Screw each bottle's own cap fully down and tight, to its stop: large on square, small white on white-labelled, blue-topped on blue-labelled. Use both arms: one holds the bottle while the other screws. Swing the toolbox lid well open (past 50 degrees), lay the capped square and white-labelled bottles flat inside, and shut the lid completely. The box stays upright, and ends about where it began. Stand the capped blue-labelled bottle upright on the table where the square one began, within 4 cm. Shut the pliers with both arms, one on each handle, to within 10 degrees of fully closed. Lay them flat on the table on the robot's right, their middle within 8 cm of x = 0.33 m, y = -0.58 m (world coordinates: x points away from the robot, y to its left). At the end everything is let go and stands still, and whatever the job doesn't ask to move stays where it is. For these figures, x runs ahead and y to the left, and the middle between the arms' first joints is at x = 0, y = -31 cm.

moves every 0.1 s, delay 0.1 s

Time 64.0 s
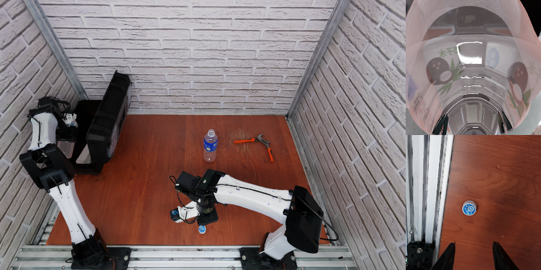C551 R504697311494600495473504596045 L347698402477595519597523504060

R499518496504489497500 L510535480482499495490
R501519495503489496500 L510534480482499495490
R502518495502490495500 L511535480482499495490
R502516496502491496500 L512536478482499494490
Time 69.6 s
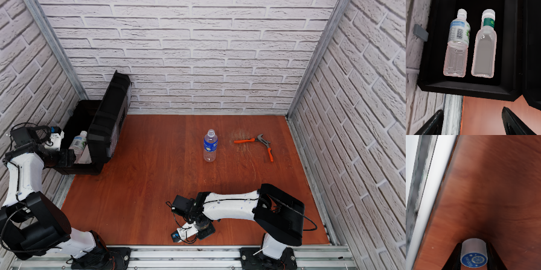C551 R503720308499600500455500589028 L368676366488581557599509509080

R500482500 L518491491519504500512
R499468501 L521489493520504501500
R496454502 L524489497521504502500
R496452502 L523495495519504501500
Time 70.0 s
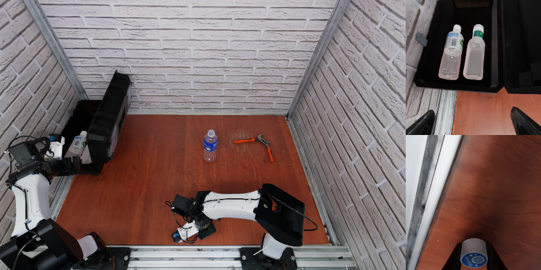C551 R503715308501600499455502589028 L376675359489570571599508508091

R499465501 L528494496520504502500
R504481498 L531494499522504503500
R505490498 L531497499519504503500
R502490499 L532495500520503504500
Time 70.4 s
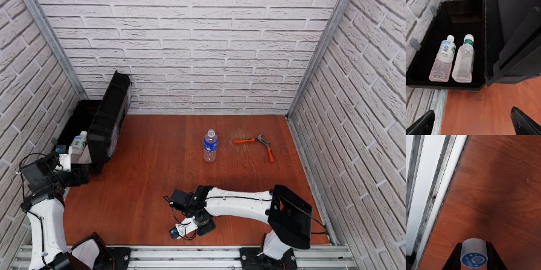C551 R503709308500600499455501589029 L385676354490558581599509506091

R499490500 L532493501522502505500
R498490501 L526496501519501504500
R497490501 L520494503520496505500
R497492502 L516490507522493507500
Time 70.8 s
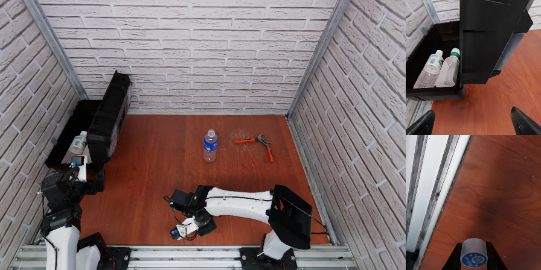C551 R503708308501600499455501589029 L399676352493539592599513502091

R498495501 L509494507517493505500
L501489511519488506500
L493484515522484507500
L497485518523484509500
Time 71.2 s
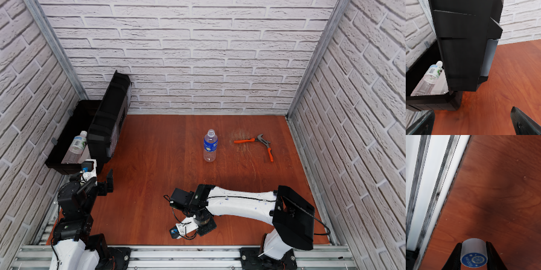C551 R503706308500600500455500589029 L406678354491525596598518505091

L491483518522482508500
L486476516522482507500
L486471510521485505500
L488469506520488504500
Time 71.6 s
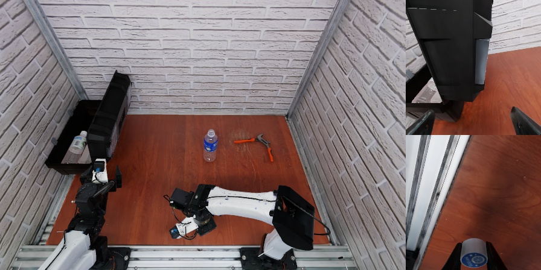C551 R503706308500600500455500589029 L407681360479514597595524517091

L491472506519489504500
L494477507517490505500
L495485507515491505500
L495483504515492505500
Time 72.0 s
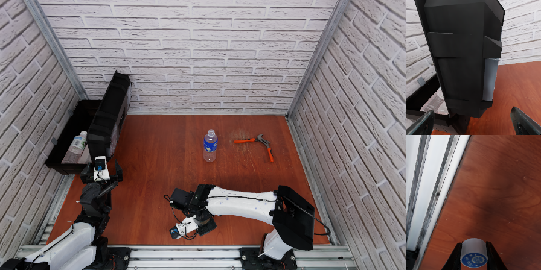C551 R503706308500600500455500589029 L406678362472504596593526526091

L495477500515493503500
L496474497514495501500
L496479496511497500500
L496489497506497501500
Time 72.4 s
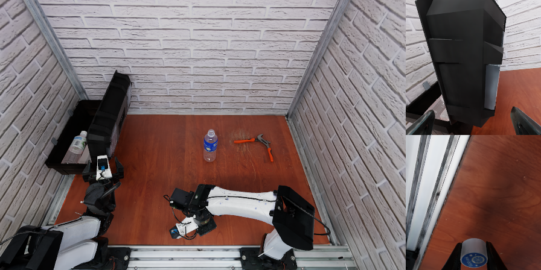C551 R503706308500600500455500589029 L405675364468495595591526532091

L497494497504498501500
L497498498
L498500498
hold
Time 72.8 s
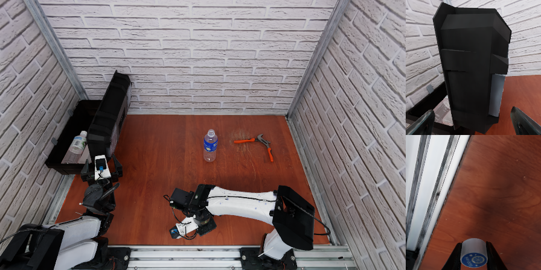C551 R503706308500600500455500589029 L405673363466491594590524535091

hold
hold
hold
L500502500
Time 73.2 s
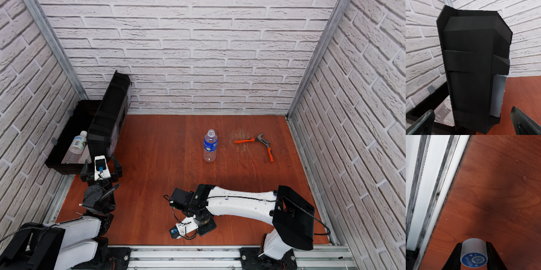C551 R503706308500600500455500589029 L405673363466490593590524536091

L501502500
L501502501
hold
hold
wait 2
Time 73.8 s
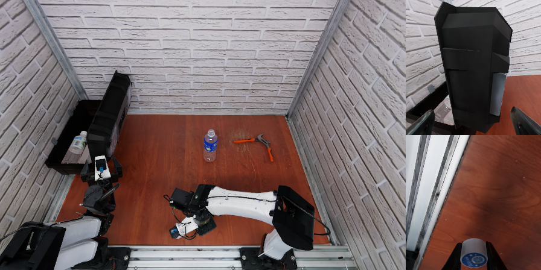C551 R503706308499600500455500589029 L405673363466491593590525536091

hold
R500490504501500503490 L498498509
R500479508503499506490 L496496519
R500466513505499510490 L496493523
R501456516506499512490 L496486523503501499500
R503453518507498512490 L498484520504502499500
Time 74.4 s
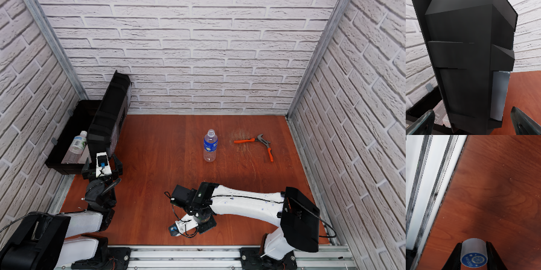C551 R501698311490599504456492589029 L403675368464494593589527536091

R505468512505498507490 L499487514504502499500
R506470510504497507490 L500491512503502499500
R506468511505498508490 L499493511502502499500
R505459515506498511490 L498490512503501499500
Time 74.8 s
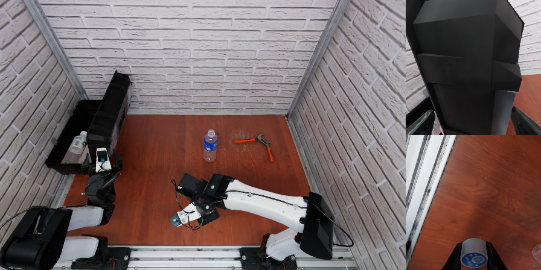C551 R501689314481598509456484588029 L403674371465493593590527535091

R503467511505498509490 L499489511504501499500
R502467510505498509490 L500491509503501499500
R503467510504498508490 L499492508503501499500
R502459513505498511490 L498490508504501499500
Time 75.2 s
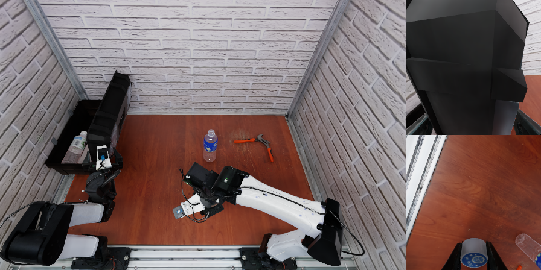C551 R502678319472595516458473587029 L402673373465493593590527535091

R501466509504498510490 L499490507503501499500
R501466507504498510490 L497489505503501495500
R502466508504499509490 L495487503503501492500
R501459512506500510490 L493487502503501489500
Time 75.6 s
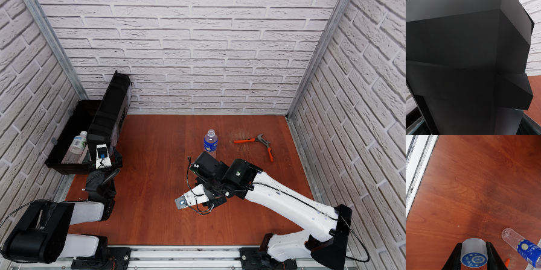C551 R502667323463591521462465586029 L402673374465494594590525535091

R501467508505499509490 L495489502503501491500
R501466507505499509490 L490488503503500488500
R502465508505500508490 L486485503504499485500
R501457512507502510490 L482483503504498481500
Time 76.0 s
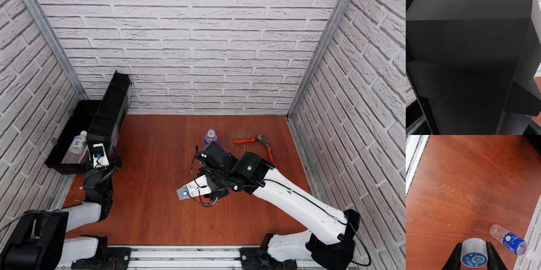C551 R502656327456586528467456584029 L401673374468499595593518531091

R500468509505501508490 L483482502504497485500
R501470509505502507490 L480481502505496484500
R502468510505503506490 L478480502505495482500
R501459514507504508490 L475478502505494480500
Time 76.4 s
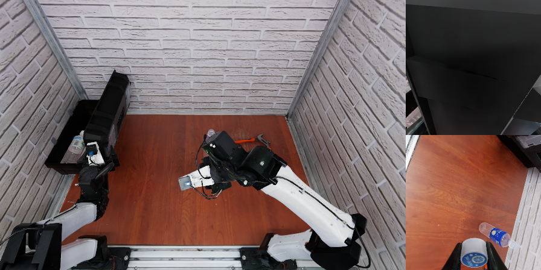C551 R502644330450580534473448581029 L399673375470506595595505530092

R501470513506503506490 L478478501506494484500
R502473514506504505490 L478479501506494484500
R502471515506505504490 L478481501506495483500
R502461518508507506490 L475481501505494481500
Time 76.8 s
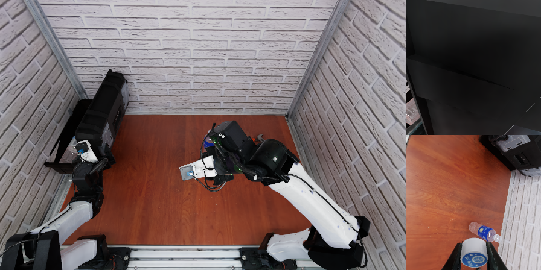C551 R502633333446574541480442579029 L395671375470511595595490531092

R502470514507506505490 L477481500505494485500
R504475513505506504490 L475484500504494482500
R504477514504506504490 L473488500503495478500
R502481513504505504490 L470490500502495474500
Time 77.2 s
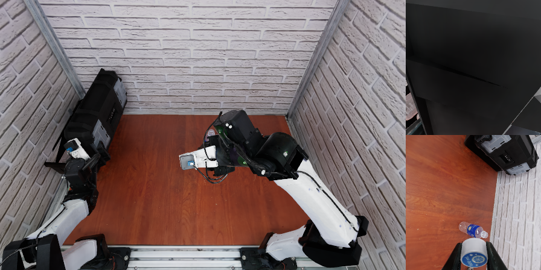C551 R501623336444568548486435575029 L390669375470514594591474533092

R502489509503504503490 L469494500501495471500
R501498506 L472500500500497470500
R501499505 L476504501500499469500
R501499505 L479508501500500469500
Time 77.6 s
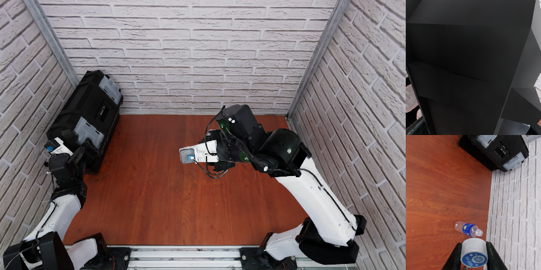C551 R502621337444566550488434574029 L379667375470521593579451537092

R500499505 L482511501499501468500
R500499505 L484513501499502468500
R500499504 L486514502499502468500
R499499503 L489514502500503468500
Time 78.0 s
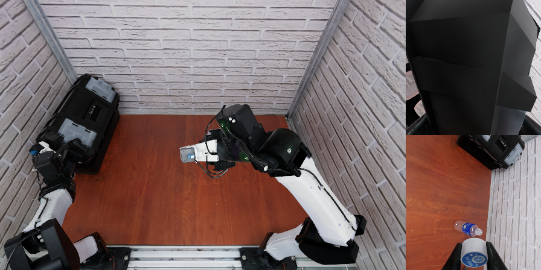C551 R502621338444566551489434574029 L371672375475531592560431540092

L490510504501503469500
L496499505503504478500
L498494506505504481500
L498494506505504483500
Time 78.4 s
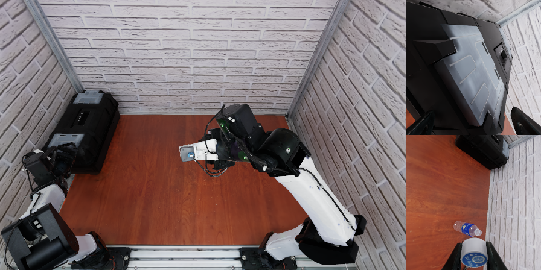C551 R502620338444565551490433574029 L367678374483539591540419542092

L495497506504503483500
L497497506503503487500
L499501505502503488500
L499503504501502488500
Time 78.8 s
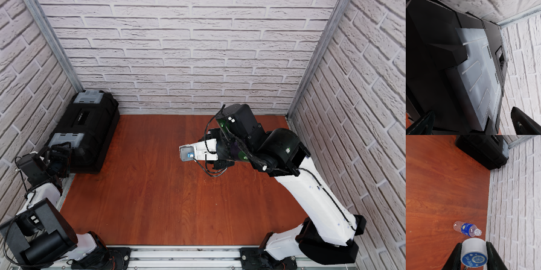C551 R502620338444565551490433574029 L365678375488538592530414540092

L499503504501502487500
L499505504501502487500
L498506503501502486500
L500503503501503489500
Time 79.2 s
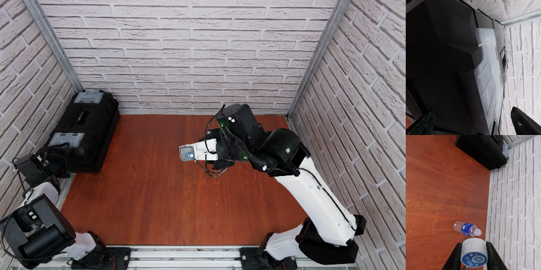C551 R502620338444565551490433574029 L364680375492539592521411540092

L499497503502502493500
L499490503503502497500
L498489503502501499500
L497490503
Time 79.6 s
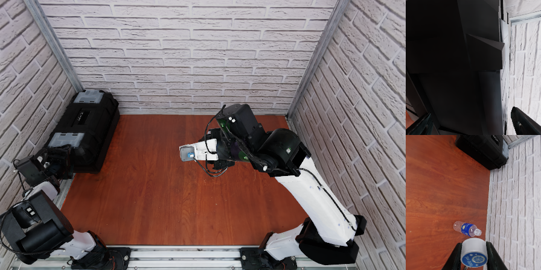C551 R502620338444565551490433574029 L364683375496540591515410541092

L497490503
L497491503
L498492502
L498493502
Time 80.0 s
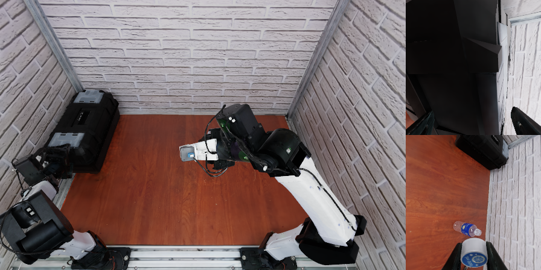C551 R502620338444565551490433574029 L364682375496541591514410541092

L499494502
L499495502
L499495502
L499495498
L499495494
L499495486
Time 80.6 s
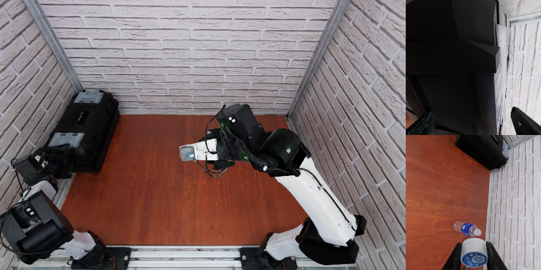C551 R502620338444565551490433574029 L363682375497540592514409540092

L500496478
L504497466
L511504456
L515514463495501496500
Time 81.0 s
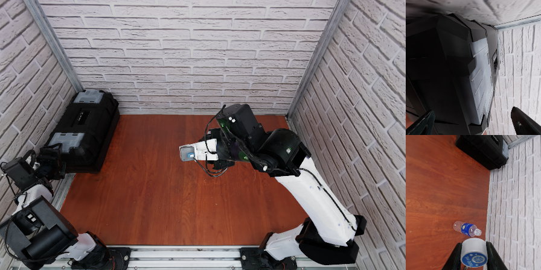C551 R502620338444565551490433574029 L360674368493533594519408534092

L531517477495506498500
L544516489495510501500
L552514493496512504500
L555511494497513507500
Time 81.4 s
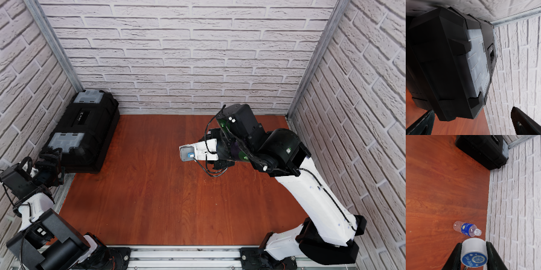C551 R502620338444565551490433574029 L367672364496532595524408532092

L553512494497512508500
L550516493496510508500
L547520493496508509500
L545523492497507510500
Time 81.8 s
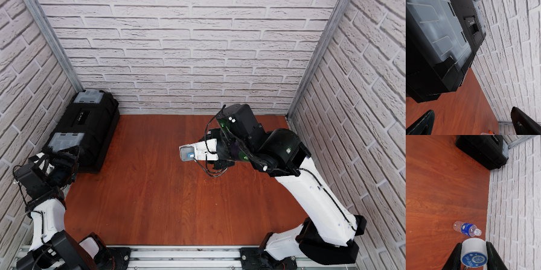C551 R502620338444565551490433574029 L384668365508528596539411523092

L543525492497506510500
L541525493498505511500
L539523494500505513500
L538524495501504513500
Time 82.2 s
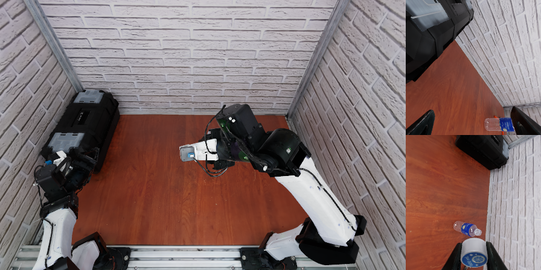C551 R502620338444565551490433574029 L403670364518526595552416513092

L522522495499500510500
L521522496500499510500
L522522496501499512500
L534525495502503513500
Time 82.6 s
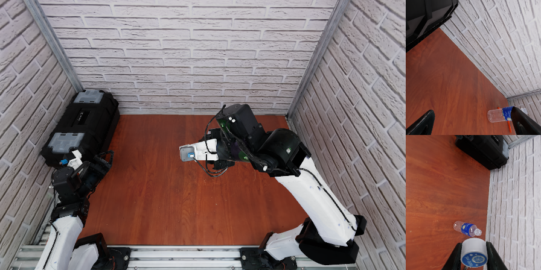C551 R502620338444565551490433574029 L415672363523523594561421504092

L520522496501500511500
L517521497502499512500
L520520498503499513500
L533524497503502514500
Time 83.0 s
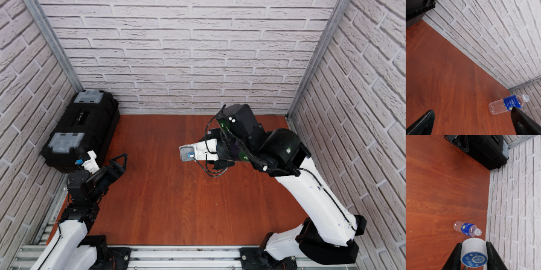C551 R502620338444565551490433574029 L426673362529520594568427494092

L520522498501499512500
L515523501501498512500
L517522502503498513500
L530522501504503515500
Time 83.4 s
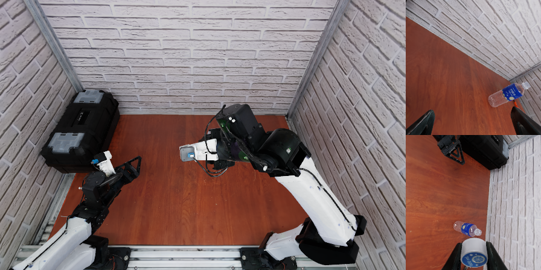C551 R502620338444565551490433574029 L436676362533519592573433488092

L519520499503501512500
L515518502504500512500
L519514504506501513500
L531518504506504515500
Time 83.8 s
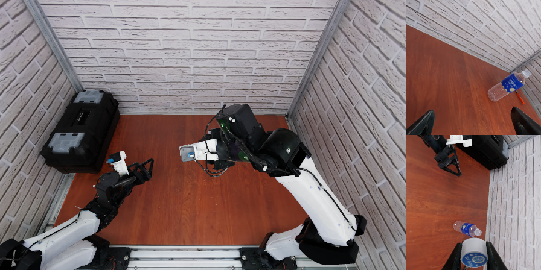C551 R502620338444565551490433574029 L447679363538519590578441480092

L534517507506506515500
L533508511509505514500
L533503513510506513500
L521502508508503510500
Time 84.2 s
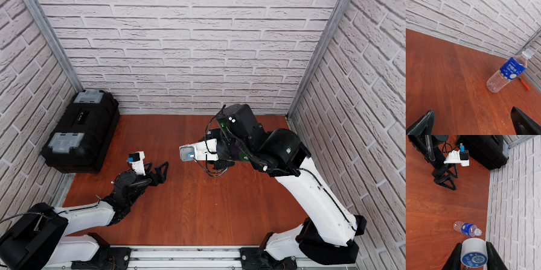C551 R502620338444565551490433574029 L463686366546522586583454467092

L520506508507504510500
L523510509506505512500
L532517512505507514500
L523515506503505512500
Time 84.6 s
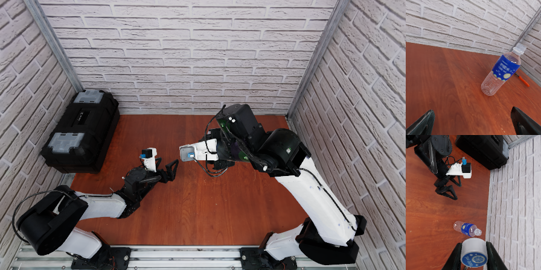C551 R502620338444565551490433574029 L472686371551519584583463458092

L523515505504506512500
L526517506504507513500
L534522510504509515500
L525521505502507512500
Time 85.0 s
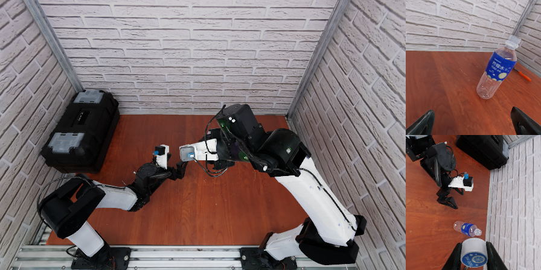C551 R502620338444565551490433574029 L482688375555519581582473450092

L524521504502508512500
L526522505503508513500
L531523507504509513500
L525524503503508513500
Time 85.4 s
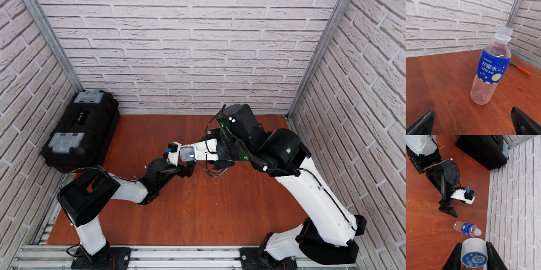C551 R502620338444565551490433574029 L492690379561519577579482442092

L519524502503506511500
L514523502504505510500
L513523502504504508500
L511522500503504508500
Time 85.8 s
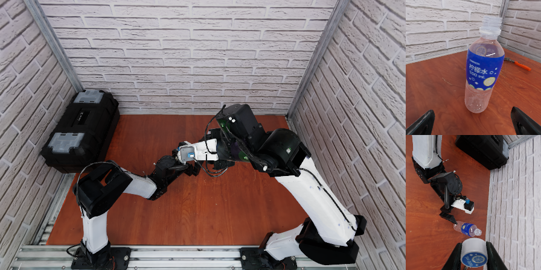C551 R502620338444565551490433574029 L499693382564518574577491436092

L509518499503503506500
L508515498502503506500
L507516498502502505500
L506518498501502506500
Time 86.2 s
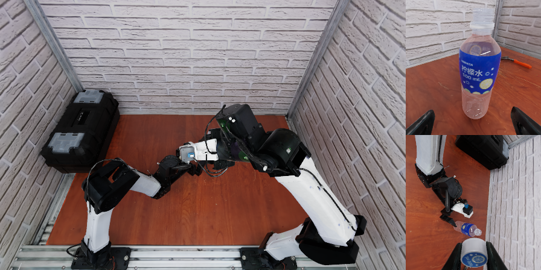C551 R502620338444565551490433574029 L502694383566516573575495433092

L506519498501502506500
L504519497500501506500
L502517496499501505500
L500516494498500505500
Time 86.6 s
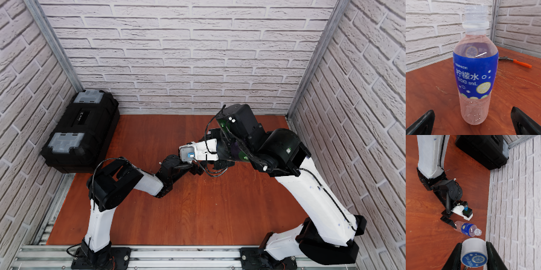C551 R502620338444565551490433574029 L504695384567515572573498432092

L498516494498500504500
L498517494498500504500
L498517495497500504500
L497517495497500504500
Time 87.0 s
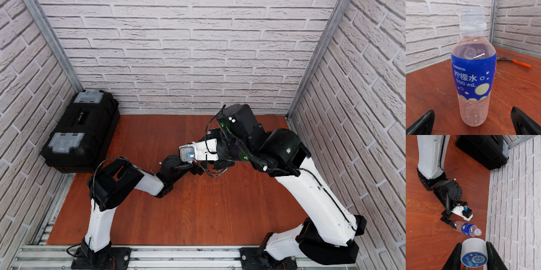C551 R502620338444565551490433574029 L505696384568515572573499432092

L497515495497499504500
L496513496497499503500
L497510498498499503500
L497507500
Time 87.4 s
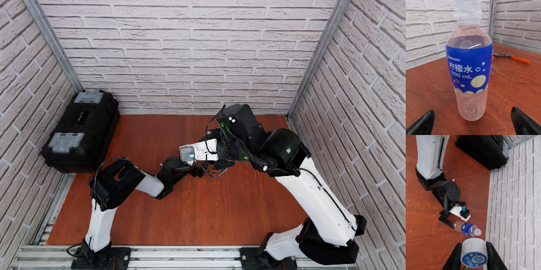C551 R502620338444565551490433574029 L504698383568517571572499431092

L498504501
L498502501
hold
hold
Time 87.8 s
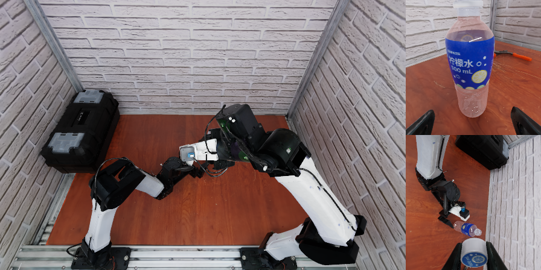C551 R502620338444565551490433574029 L504699383567519572573500432092

hold
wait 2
L508501509501500498500
L516502519502500498500
L523502526503500497500
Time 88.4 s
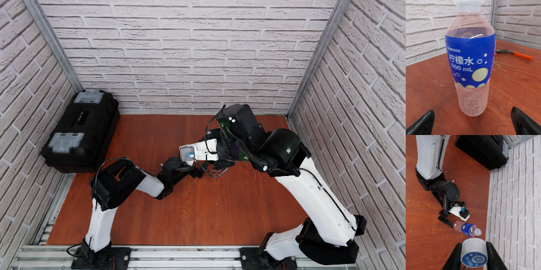C551 R502620338444565551490433574029 L505702384567520572573500432092

L526497529504500495500
L523494525504500495500
L520495522504500496500
L515496518503500497500
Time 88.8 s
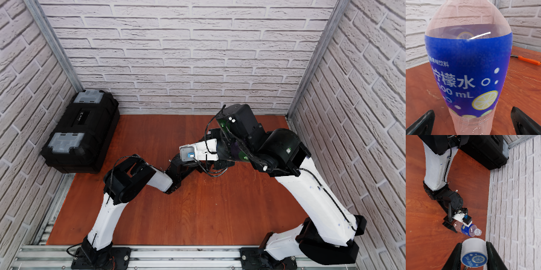C551 R502620338444565551490433574029 L513703392567515572573500432092

L513496515502500497500
L510496512
L508496509
L505496507
